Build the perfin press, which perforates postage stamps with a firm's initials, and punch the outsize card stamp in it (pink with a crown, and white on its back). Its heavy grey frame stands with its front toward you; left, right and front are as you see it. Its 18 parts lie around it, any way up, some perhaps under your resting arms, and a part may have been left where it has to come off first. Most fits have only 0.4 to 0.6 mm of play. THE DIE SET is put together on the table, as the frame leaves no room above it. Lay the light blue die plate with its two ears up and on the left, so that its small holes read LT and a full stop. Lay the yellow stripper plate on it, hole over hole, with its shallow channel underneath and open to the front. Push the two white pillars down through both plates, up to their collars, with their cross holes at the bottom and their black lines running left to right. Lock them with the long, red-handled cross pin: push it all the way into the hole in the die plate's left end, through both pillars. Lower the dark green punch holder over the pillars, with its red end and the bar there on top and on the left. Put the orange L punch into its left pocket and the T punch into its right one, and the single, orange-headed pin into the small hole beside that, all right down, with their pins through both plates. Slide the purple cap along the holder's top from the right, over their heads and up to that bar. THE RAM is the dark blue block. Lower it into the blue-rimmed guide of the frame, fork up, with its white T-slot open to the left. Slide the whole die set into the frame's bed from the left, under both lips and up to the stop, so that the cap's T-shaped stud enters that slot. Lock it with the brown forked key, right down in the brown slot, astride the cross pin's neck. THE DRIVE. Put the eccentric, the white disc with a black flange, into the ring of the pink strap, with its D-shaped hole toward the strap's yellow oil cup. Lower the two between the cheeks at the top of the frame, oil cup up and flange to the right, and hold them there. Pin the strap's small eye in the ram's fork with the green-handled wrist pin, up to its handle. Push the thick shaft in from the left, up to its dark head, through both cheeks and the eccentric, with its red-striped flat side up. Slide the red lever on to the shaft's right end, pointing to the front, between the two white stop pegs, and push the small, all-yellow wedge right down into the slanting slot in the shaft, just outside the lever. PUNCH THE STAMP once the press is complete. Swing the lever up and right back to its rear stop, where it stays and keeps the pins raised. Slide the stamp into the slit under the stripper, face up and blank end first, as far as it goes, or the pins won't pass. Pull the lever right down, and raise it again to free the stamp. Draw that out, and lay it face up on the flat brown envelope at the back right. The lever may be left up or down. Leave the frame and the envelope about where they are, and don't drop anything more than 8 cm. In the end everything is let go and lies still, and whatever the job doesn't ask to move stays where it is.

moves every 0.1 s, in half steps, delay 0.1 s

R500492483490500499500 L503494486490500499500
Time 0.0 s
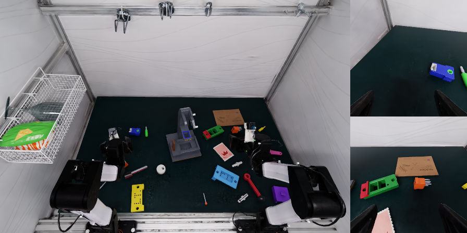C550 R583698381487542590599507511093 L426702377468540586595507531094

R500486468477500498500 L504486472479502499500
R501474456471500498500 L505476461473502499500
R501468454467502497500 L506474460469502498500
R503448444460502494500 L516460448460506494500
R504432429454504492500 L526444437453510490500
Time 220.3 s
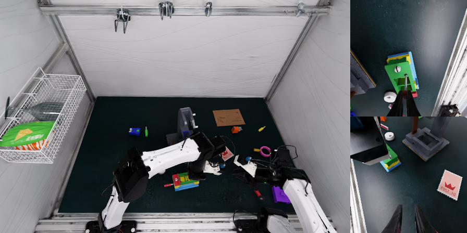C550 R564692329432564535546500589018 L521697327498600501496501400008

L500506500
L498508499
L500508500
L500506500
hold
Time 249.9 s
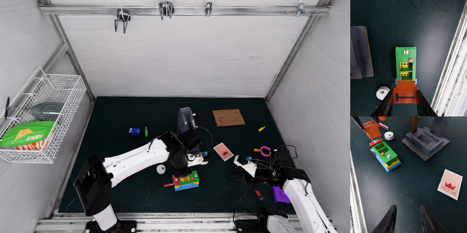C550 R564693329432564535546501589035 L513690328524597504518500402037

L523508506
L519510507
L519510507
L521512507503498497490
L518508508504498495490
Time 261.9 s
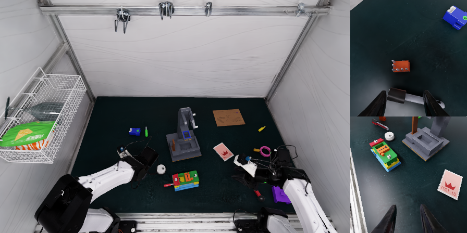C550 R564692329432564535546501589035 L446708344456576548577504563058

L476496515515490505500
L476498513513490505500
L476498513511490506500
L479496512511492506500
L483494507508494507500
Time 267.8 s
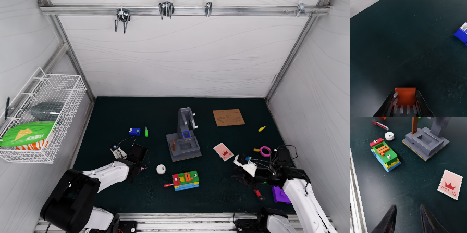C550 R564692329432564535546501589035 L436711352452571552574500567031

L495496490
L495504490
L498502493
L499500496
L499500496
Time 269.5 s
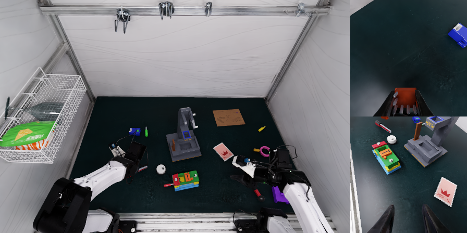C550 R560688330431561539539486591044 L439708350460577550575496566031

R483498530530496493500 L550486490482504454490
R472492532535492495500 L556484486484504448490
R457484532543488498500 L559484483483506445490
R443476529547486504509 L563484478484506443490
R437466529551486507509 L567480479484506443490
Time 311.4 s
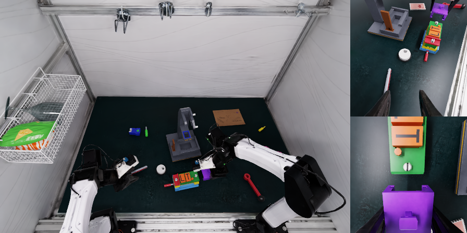C550 R539705335474596495480500598060 L460692328567564538549501413046

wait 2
R499506504501492498490
R496512505501484498490
R495512507501480498490
R492510506501482498490
R488506504503484499490
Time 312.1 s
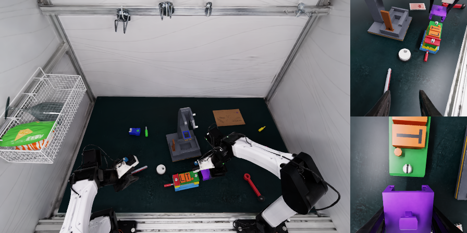C550 R538707336475597493473499596060 L460692328567564538549501413046

R485506501501486498490
R489506500501490498490
R496504501
hold
hold
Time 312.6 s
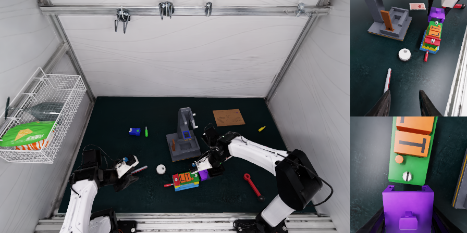C550 R536707336475597492467499594060 L460692328567564538549501413046

hold
hold
R501500498
hold
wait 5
R498500499498500499507
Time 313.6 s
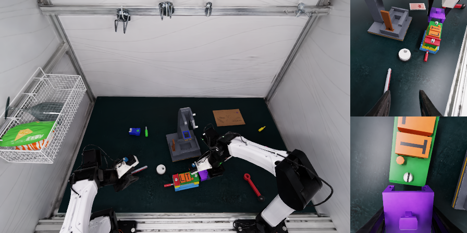C550 R536707336475597492466499594060 L460692328567564538549501413046

R494500498
R496500494
R497502490
R500504489498506499500
R498502489498510499500
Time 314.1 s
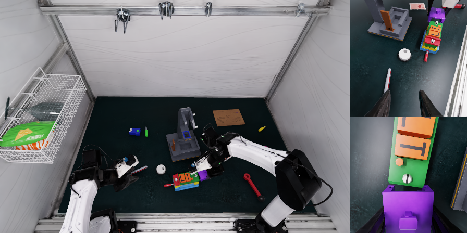C550 R535707336475597492465499594060 L460692328567564538549501413046

R496502488498514499500
R496502486498514499500
R498502487498516499500
R500502487497516501500
R496500488499514502500
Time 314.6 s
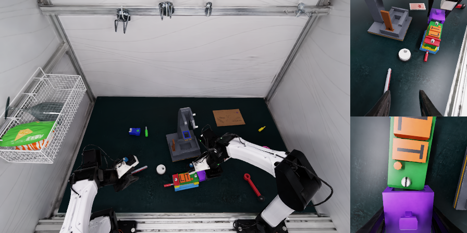C550 R534708335476597493472500596060 L460692328567564538549501413046

R491500488499512502500
R488500487499512502500
R487500489499510502500
R491500490499508502500
R496500494501506503500
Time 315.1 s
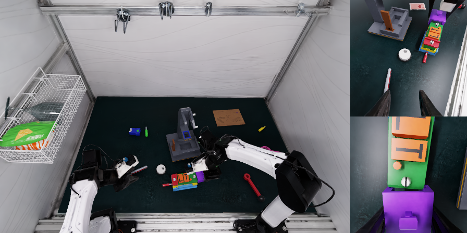C550 R533708334477597494477501597060 L460692328567564538549501413046

R498502495
R498502495
R499502497
R499500497
hold
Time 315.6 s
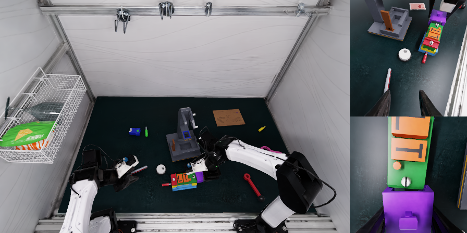C550 R532708333476597495479500598060 L460692328567564538549501413046

hold
hold
hold
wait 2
R491498497
R484498497
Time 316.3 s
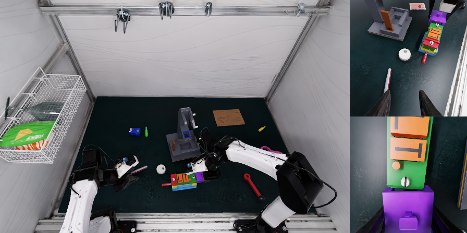C550 R532708333476597495480500598060 L460692328567564538549501413046

R480498497
R483498500
R483498505
R480498508
R476498509
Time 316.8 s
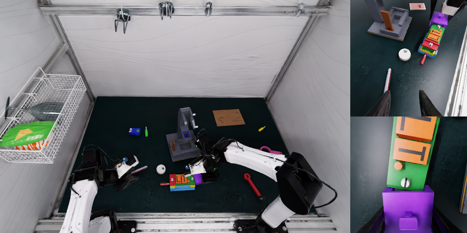C550 R530708331476597494479500598060 L460692328567564538549501413046

R473498510
R478500514
R486500516
R490500516
R490500516
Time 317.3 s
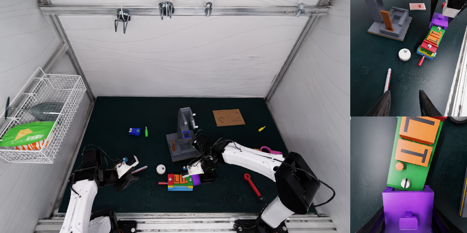C550 R528708330476597494478501598060 L460692328567564538549501413046

R490500516
R490500516
R493500514
R497500509
R498500506
R500500506
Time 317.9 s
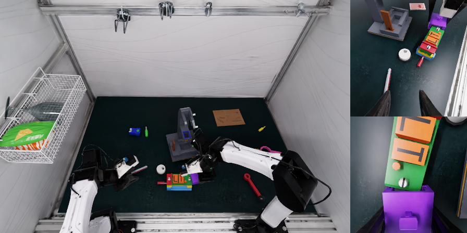C550 R527708332476597494479500598060 L460692328567564538549501413046

R500500506
R499500504
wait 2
R489500500
R479500499
R469500498
R464500494499502502500
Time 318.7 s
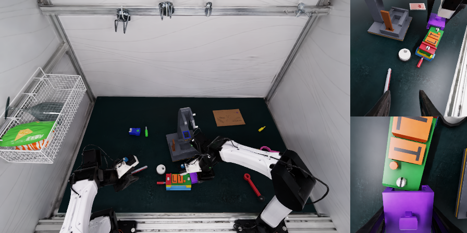C550 R525708333476597495480500598060 L460692328567564538549501413046

R463500491
R465498492
R467498491
R471498492
R477500492
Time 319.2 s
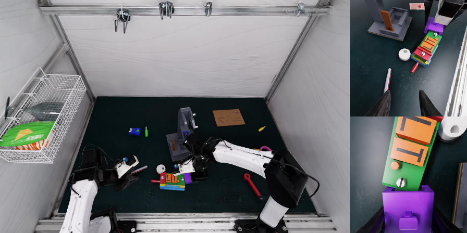C550 R518708332475597495480500598060 L460692328567564538549501413046

R479500493
R479500493
R479500493498498499500
R482500492
R488500492
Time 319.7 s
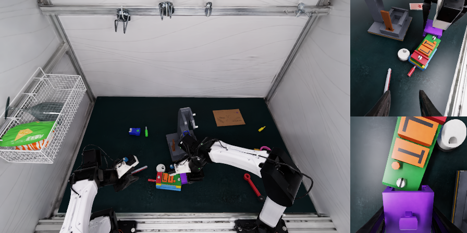C550 R514708332475597495480500598060 L460692328567564538549501413046

R497500490
R499502491
R501502492
R501502492
R501502492
R501502492
R501502492
R502502494
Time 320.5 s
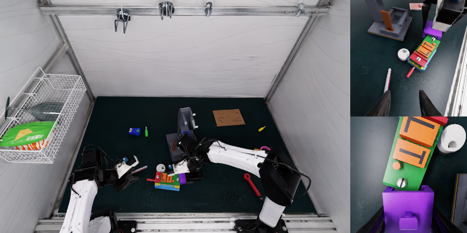C550 R513708332475597495480500598060 L460692328567564538549501413046

R502502494
R503500497
R503500497
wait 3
R510500495500508500500
R517500495500514500500
R519500494500514500500
R520498490502518501500
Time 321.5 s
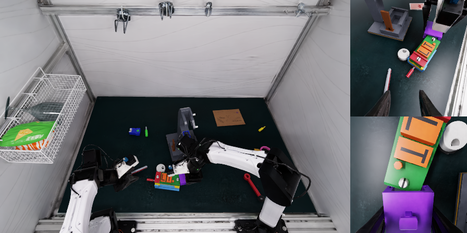C550 R514709330476597494484502599060 L460692328567564538549501413046

R515490493503520503500
R515488493505522504500
R508490490506522502500
R504492489506524502500
R502494494508518503500
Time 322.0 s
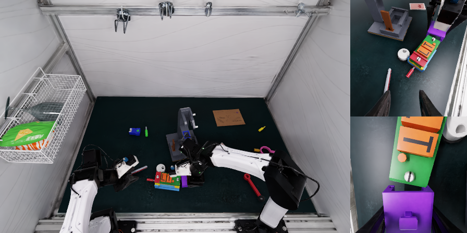C550 R516709327476597495495503600060 L460692328567564538549501413046

R504494501508514503500
R506492508508508503500
R504492508508506503500
R504492506508502503500
R506492506508502503500
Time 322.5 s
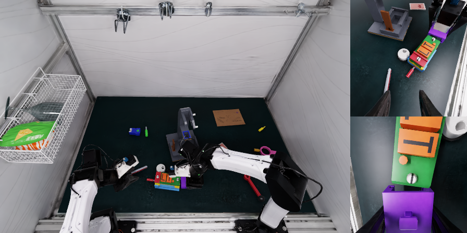C550 R516709327476597497500503600060 L460692328567564538549501413046

R504492506506502502500
R502496505
hold
hold
hold
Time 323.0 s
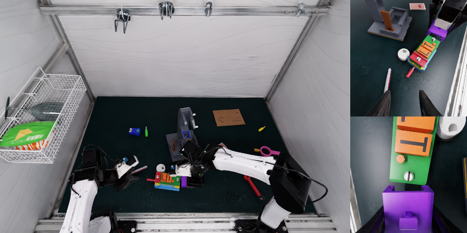C550 R516708327475597500501500600060 L460692328567564538549501413046

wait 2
R498500499502500501500
R496500501
R494498500
R489498500
R488498498
R487498495
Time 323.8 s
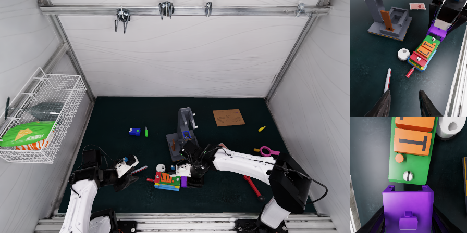C550 R516708327475597501501500600060 L460692328567564538549501413046

R484498497
R482498498
R485498501
R486498504
R486498504
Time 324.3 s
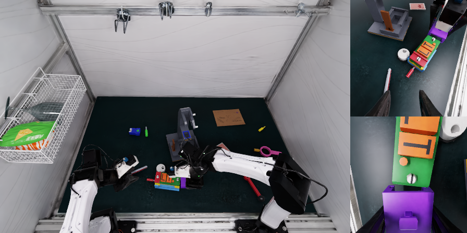C550 R515708326475597501501500600060 L460692328567564538549501413046

R486498504
R486498504
R487498502
R491500501
R494500500
hold
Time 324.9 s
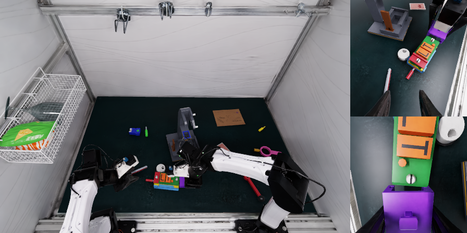C550 R514708327475597502501499600060 L460692328567564538549501413046

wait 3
R504500499
R509500503
R510500508499496502500
R511500512499492502500
R506500508499492502500
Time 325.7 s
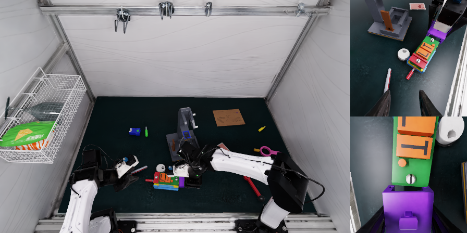C550 R514708327474597501500499600060 L460692328567564538549501413046

R502500505500494500500
hold
R504500501
R508502503
R508502503
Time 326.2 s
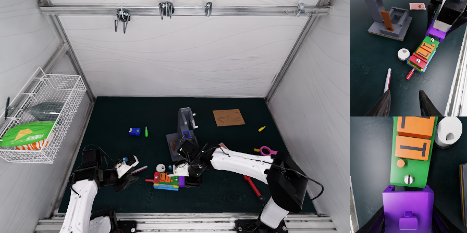C550 R514707328474596501498499600060 L460692328567564538549501413046

R506502500
R506502500
R504502499
R504502499
R505502498
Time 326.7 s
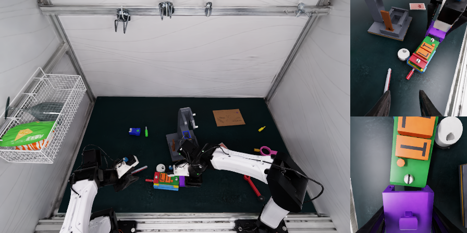C550 R514707328474596501497498600060 L460692328567564538549501413046

R505502498
R505502498
R503502497
R503502497
hold
R498502499
R496502501
R496502501497500501500
R494502498
R493500495
R493500495
R495502496
R496502499
R496500499
R496502499
R496502499
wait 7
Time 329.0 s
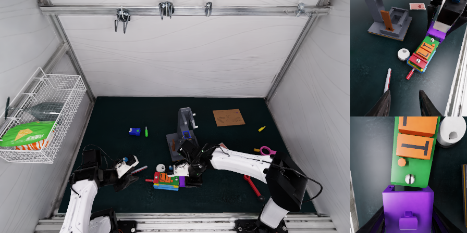C550 R514708328474596499498500600060 L460692328567564538549501413046

hold
R498496499
R498496499
R496496499
R494496500
R492496499
R489496500
R489496500
R491496501
R494496500
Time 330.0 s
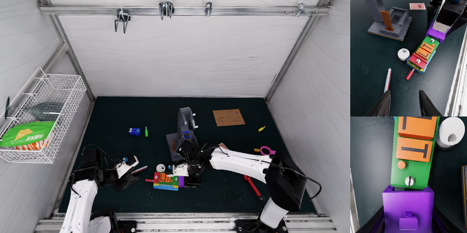C550 R513708328474596499498500600060 L460692328567564538549501413046

R496498501
R496498501
R496498501
R496498501
hold
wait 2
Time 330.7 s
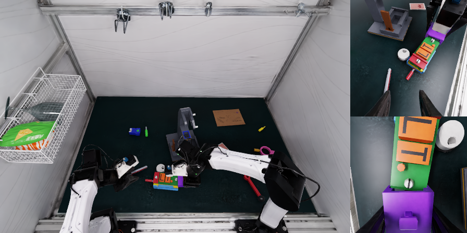C550 R512708328473596499498500600060 L460692328567564538549501413046

hold
R501498498501506498500
R499498497501510496500
R499498497501514496500
R499498497501518498500
R499498497501520498500
R496498499501520498500
R493498502503516499500
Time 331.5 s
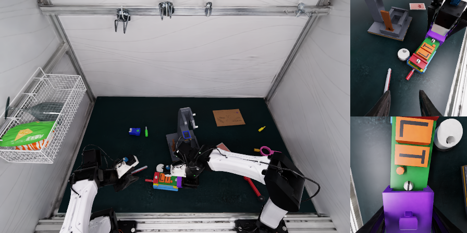C550 R511708327475597502506500600060 L460692328567564538549501413046

R490498503502510501500
R485498505502506501500
R483498507
R487498508
R494500506
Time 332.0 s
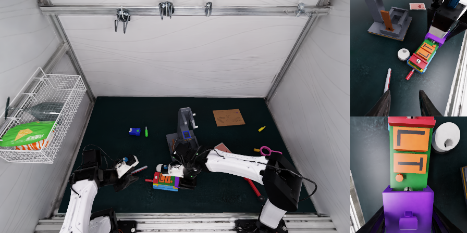C550 R508707326475597502509500600060 L460692328567564538549501413046

R498500506
R501498504
R501498504
R501498504
R501498504
R501498504
R501498504
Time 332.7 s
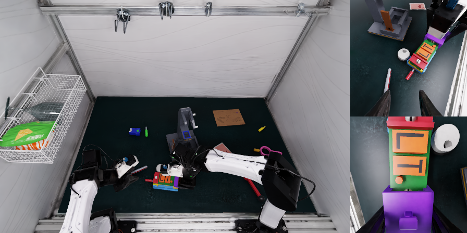C550 R508707326475597503510500600060 L460692328567564538549501413046

R501500504
R499498504
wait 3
R490498505
R480498504
R471500503499502502500
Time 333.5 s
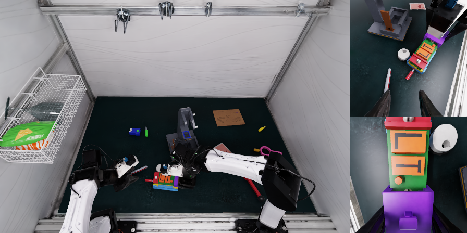C550 R508707327475597504511499599060 L460692328567564538549501413046

R470500500
R472500501
R475500500
R477500500
R479500499
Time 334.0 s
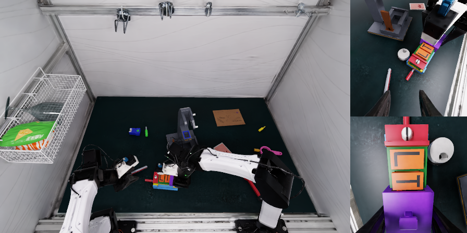C550 R503707328475597504511499599060 L460692328567564538549501413046

R479500499497502501500
R479500499
R484500498
R488500498
R494500498
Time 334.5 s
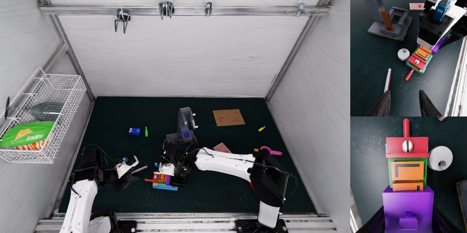C550 R500707328475597504512499599060 L460692328567564538549501413046

R494500498
R494500498
R494500498
R496500499
hold
hold
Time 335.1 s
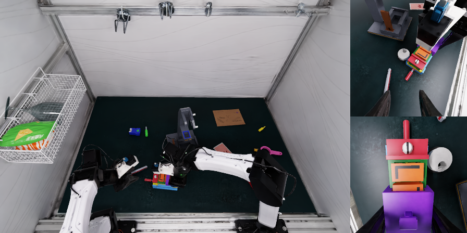C550 R499707328475597504512499599060 L460692328567564538549501413046

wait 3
R488498498
R479498499
R472498501
R470498500
R475498500
R479498499
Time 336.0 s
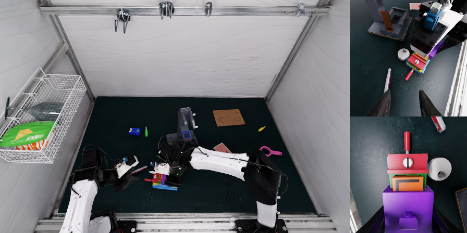C550 R494707329474597503512500599060 L460692328567564538549501413046

R484498498
R485498499
R485498499
R485498501
R487498500
